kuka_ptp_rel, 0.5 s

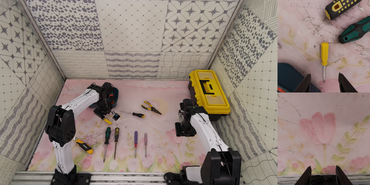R joints 3 77 59 -72 1 3, 212 -297 112, -1 -2 -100, -1 -100 2, 44. L joints -22 114 94 -70 -1 100, 349 163 82, -1 0 -100, -84 54 1, 49. Camera -119 -42 902, 63 -1 -78, 0 -100 1

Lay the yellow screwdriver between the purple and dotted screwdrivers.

R: GRIP(44.7)
L: PTP_REL {A1 0.03, A2 -0.06, A3 -0.04, A4 0.09, A5 0.02, A6 0.12}
L: GRIP(49.0)
